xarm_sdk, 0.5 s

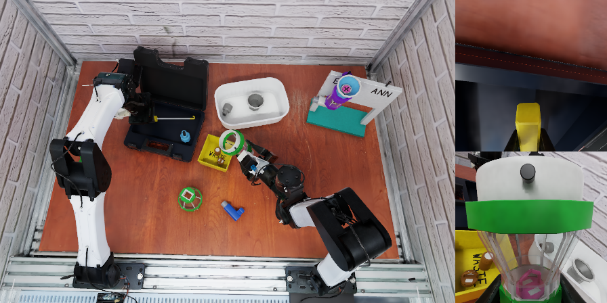R 365 -80 114, 74 66 -15, 64 -62 45, 44. L 500 235 43, 9 -17 -98, 100 2 9, 15. Camera 67 -30 911, 34 0 -94, 2 -100 1
right.set_servo_cartesian([364.7, -80.1, 114.0, 108.1, -61.6, 115.4])
right.set_gripper_position(422)
left.set_servo_cartesian([500.0, 234.7, 42.8, 174.9, 10.1, 90.4])
left.set_gripper_position(147)

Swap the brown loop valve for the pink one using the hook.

right.set_servo_cartesian([364.8, -80.2, 114.2, 108.1, -61.6, 115.5])
right.set_gripper_position(0)
left.set_servo_cartesian([481.4, 238.1, 24.5, 180.6, 10.0, 92.4])
left.set_gripper_position(0)
